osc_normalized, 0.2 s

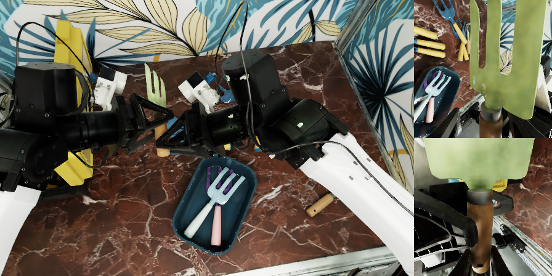R 327 42 327, 2 92 -38, -1 -38 -92, 22. L 376 50 317, 23 -83 -50, 3 -51 86, 56. Camera 145 1 757, 39 -6 -92, -16 -99 0

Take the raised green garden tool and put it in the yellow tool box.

[-0.001, 0.001, -0.002, 0.000, 0.000, 0.000, 1.00, 0.000, 0.000, 0.000, 0.000, 0.000, 0.000, -0.20]
